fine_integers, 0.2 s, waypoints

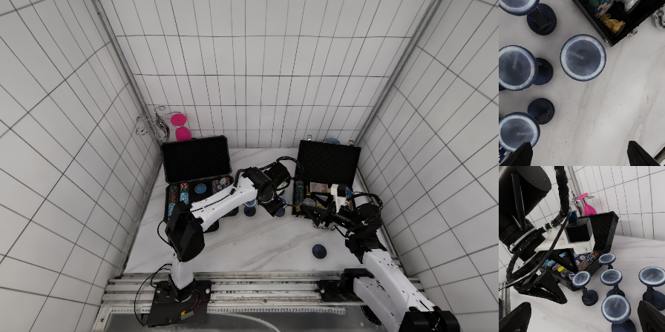R 250 -165 243, 57 82 -2, 78 -54 -32, 92. L 280 -22 177, 23 -23 -95, -76 -65 -3, 78. Camera -122 66 892, 64 -1 -77, -1 -100 0
25009,-16479,24344,-17001,-5645,-13974,9166,27967,-2180,17661,27162,-12556,4729,7783

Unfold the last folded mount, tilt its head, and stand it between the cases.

25013,-16479,24368,-16990,-5655,-13990,9234,27196,-1508,17675,27264,-12590,4483,7832
